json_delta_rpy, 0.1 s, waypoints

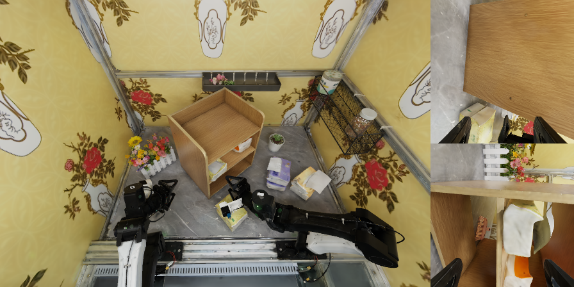R 222 -3 190, 72 65 -23, 17 16 97, 88. L 199 234 205, 73 -49 -47, 40 -25 88, 68. Camera -128 58 902, 63 0 -77, -1 -100 -1

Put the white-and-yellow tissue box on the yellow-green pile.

{"right": {"position": {"x": 19.9, "y": 19.8, "z": 0.4}, "rotation": {"roll": -0.5, "pitch": 0.7, "yaw": 0.2}}, "left": {"position": {"x": -0.8, "y": -1.0, "z": -0.8}, "rotation": {"roll": 0.5, "pitch": 0.4, "yaw": 0.1}, "grip": 0.77}}
